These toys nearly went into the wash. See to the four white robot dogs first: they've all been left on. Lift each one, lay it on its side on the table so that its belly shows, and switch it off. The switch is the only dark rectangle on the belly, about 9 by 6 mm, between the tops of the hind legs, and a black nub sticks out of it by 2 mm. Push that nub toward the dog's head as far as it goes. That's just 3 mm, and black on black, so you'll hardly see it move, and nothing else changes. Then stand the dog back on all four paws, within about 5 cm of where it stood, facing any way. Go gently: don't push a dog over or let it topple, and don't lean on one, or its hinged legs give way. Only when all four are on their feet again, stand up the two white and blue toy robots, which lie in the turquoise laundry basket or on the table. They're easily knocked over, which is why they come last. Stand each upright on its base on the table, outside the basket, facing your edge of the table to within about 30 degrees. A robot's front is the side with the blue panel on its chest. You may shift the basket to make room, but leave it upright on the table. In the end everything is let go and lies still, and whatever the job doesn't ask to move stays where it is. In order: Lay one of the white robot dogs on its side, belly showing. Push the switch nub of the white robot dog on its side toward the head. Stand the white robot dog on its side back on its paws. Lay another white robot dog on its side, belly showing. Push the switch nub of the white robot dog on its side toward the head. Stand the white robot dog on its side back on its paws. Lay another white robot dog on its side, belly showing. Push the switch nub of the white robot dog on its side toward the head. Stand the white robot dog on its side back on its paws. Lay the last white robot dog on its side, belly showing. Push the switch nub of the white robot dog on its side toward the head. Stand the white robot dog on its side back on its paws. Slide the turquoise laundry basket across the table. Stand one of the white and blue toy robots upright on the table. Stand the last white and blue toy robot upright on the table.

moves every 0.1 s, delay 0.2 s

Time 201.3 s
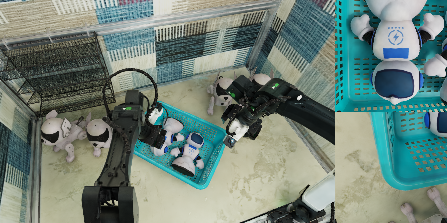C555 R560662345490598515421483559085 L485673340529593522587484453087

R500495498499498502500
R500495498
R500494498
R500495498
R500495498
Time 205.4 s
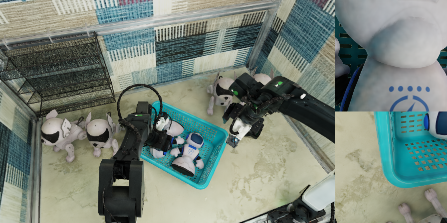C555 R560661345488598513420482557085 L495696343540591513585468458074

L500476509506500500490
L500478510506500500490
L500481508506501500490
L500485505505501500490
L499489503504500500490
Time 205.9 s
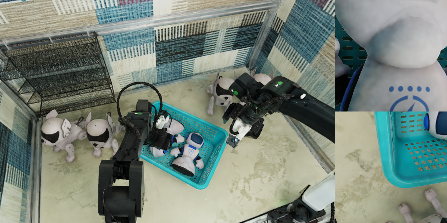C555 R560661345488598513420482557085 L495693345540590514585469458074

L499494502
hold
L500503501
L499503501
L499504501
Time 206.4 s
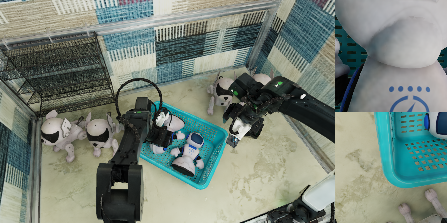C555 R560661345488598513420482557085 L495689346540590518585470457074

L500503501
L500504500
L499504500
L499504499
L500504498
L500504498
L498492495501506507490
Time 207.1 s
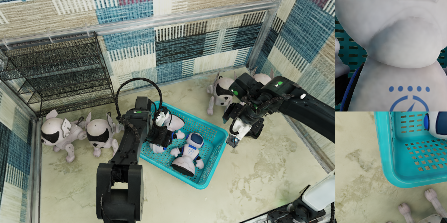C555 R560661345488598513420482557085 L495689346541589519585471457074

L497480492503511513490
L496469489505516518490
L495456489507518521490
L493450487509519521490
L490450485509519522490
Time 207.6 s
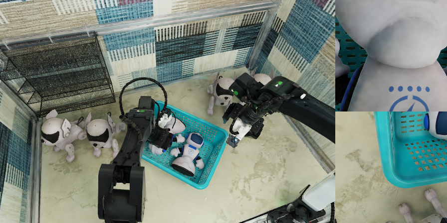C555 R560661345488598513420482557085 L494687344532593516583480448074

L487456480507519522490
L486460478506519523490
L484464475506519523490
L483464474506519523490
L481466471505519524490
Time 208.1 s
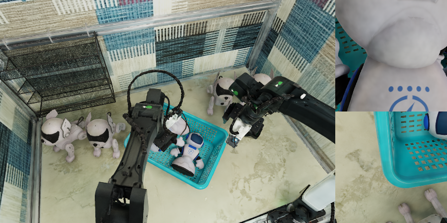C555 R560661345488598513420482557085 L492672339513597521569506428074

L480471467503519525490
L479477464502519525490
L478479464501519525490
L477479464502518525490
L477477467502518525490
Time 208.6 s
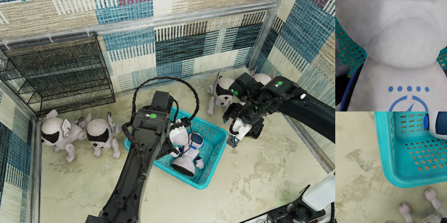C555 R560661345488598513420482557085 L488659328496596529544528414074

L478479467503518525490
L478480468503518526490
L478484469502517527490
L478485472503517527490
L479489475503516527490
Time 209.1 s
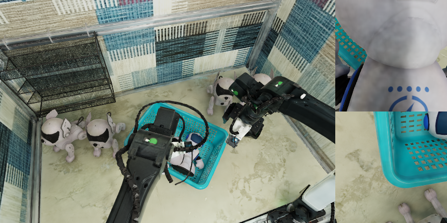C555 R560661345488598513420482557085 L483650315481591538512540409074

L479492476503515527490
L481495480504515527490
L482497483505515527490
L484500486505514528490
L486501489506514528490
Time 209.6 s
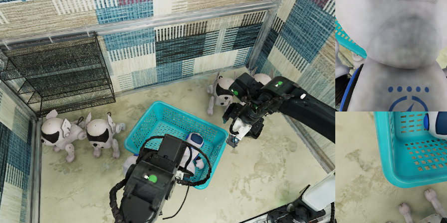C555 R560661345488598513420482557085 L478648303468582547478541412074

L488504492507513528490
L488507494508513528490
L490509496509513528490
L492509499509512528490
L495509502510512528490
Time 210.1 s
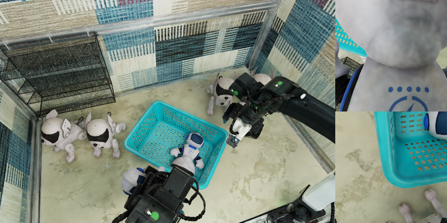C555 R560661345488598513420482557085 L476654295460570559446534423074

L496510504510512527490
L497511504511512527490
L497510504511512527490
L498510504510509524490
L497508504509505520490
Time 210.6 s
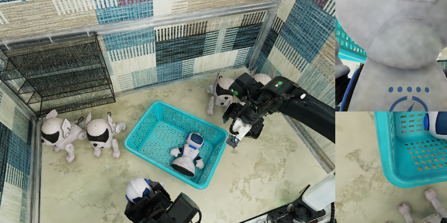C555 R560661345488598513420482557085 L477664292458555572422518440074

L496505504508502516490
L495498504508500511490
L494497504507498509490
L494497503507497507490
L493500502506496507490
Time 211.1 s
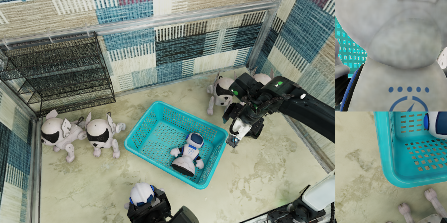C555 R560661345488598513420482557085 L477672292459546578413507451074

L493502501505496507490
L493502502505496507490
L493500502505496506490
L493499502505496506490
L493500501504496506490
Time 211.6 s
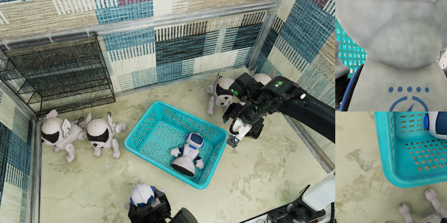C555 R560661345488598513420482557085 L478675292459545579413507451074

L492500500503496507490
L492500500502496507490
L493500499501496507490
L493500499501496506490
L493500499501497506490
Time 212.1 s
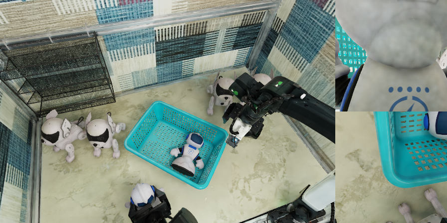C555 R560661345488598513420482557085 L478675293458543580413508451074

L493500499501497505490
L494500499501497505490
L494500499501498504490
L496499499501498503490
L497499499
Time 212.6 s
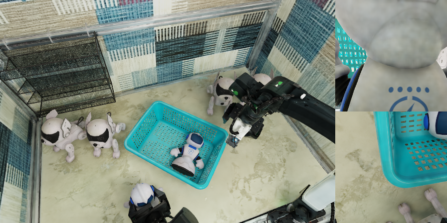C555 R560661345488598513420482557085 L477675293455541580414505449074

L498499499
hold
hold
hold
hold
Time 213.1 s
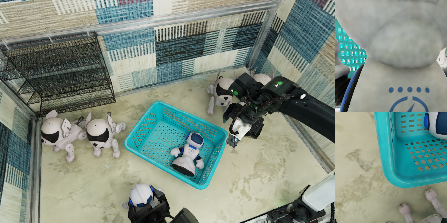C555 R560661345488598513420482557085 L476675293454540579414504448074

hold
hold
hold
R485502500497498500500 L501500500500500500514
R470504500494495500500 L501500500500500499508
R471506500493496500500 L501500500500500499507
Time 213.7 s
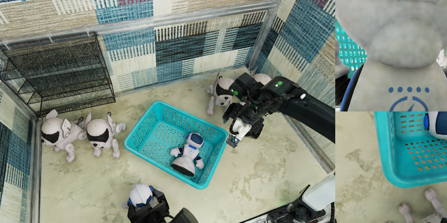C555 R560661345488598514420482557085 L476675292453539579415503448074

R466513494490494499500 L502501500499501499509
R465514489488494498500 L502501500499501499510
R458511490488494499500 L502501499499501499506
R456516490487494499500 L503499496
R459520489487494498500 L503498493
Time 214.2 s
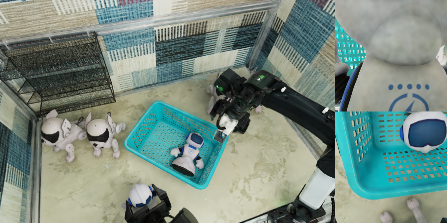C555 R547661349486599510416483552085 L475674292453538579415503448091

R462522489487494498500 L503496491499499499500
R465524488486494498500 L503490487
R469526486486494497500 L503487484501496499500
R481520485488496497500 L499489487501496499500
R492515484490497497500 L497489486501496500500
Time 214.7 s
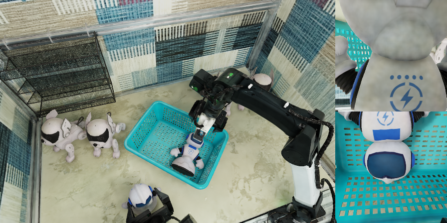C555 R530667351485599500413486547085 L478674289455540580414503450091

R500508483492498497500 L498487485502496500500
R500505486493498498500 L501488488
R499505487494498498500 L501488489501497501500
R499505488494498499500 L498489489
R499507490495498498500 L501489489500499501500
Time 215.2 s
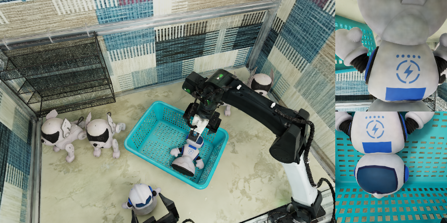C555 R527670350486599495412490546085 L481671285455540580414504449091

R499507492496499498500 L500491490
R500506496 L498493490
R500502498 L499494491498498502500
L499496490497498502500
R500498501 L499496490497498502500
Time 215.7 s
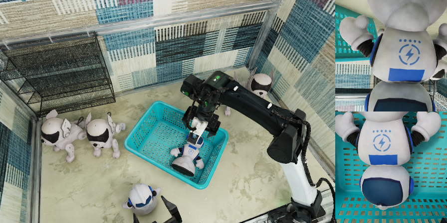C555 R526672348488599490411494545085 L483668282456538581414507450091

L497497492496497502500
R500498501 L495498494496497503500
L494499495496497503500
L494500495496497503500
L495500496496498503500
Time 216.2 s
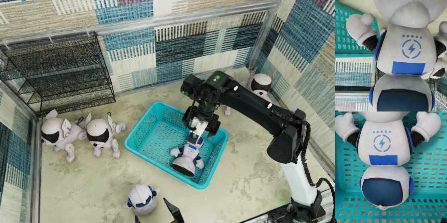C555 R526672347488599490411493545085 L485667280457538582414508450091

L495500496496498503500
L496500497497498503500
L497500498498499502500
L498500499
hold
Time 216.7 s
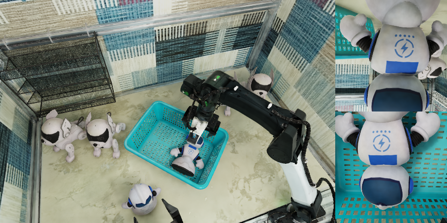C555 R526672348488599490411493545085 L484667279454539580414505449091

hold
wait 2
R499512497493499500500
R498525494485499500500
R494538494483499501500
R492545495485500502500
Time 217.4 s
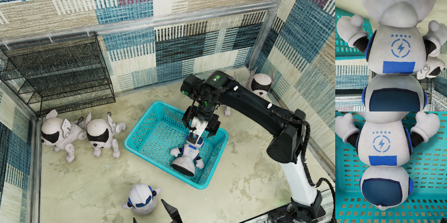C555 R526672347487598488411494545085 L483667279454539579415504448091

R495544493490500501500
R495541490494500502500
R495535490496500502500
R495527492498500502500
R493515495500500504500
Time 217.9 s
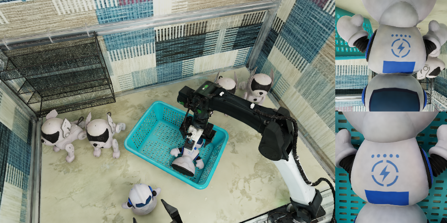C555 R526689344490596473411504545085 L483667279454539579415504448091

R493511494500500503500
R495506495
R495501496
R497500497
R498500496
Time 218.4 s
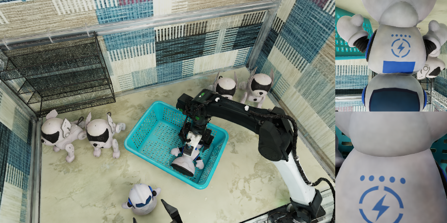C555 R525696342490596472410503544085 L483667279454539579415504448091

R499500495
R499500495
R499499496499501501480
R498497498500501502480
R498496499500500502460
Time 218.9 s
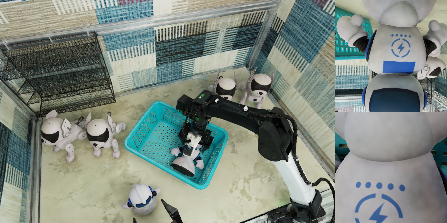C555 R525697342490595472411504545080 L483667279454539579414504448091

R499496499500500502460
R499481499500500501460
R500465499500500501460
R500465499
R501472499
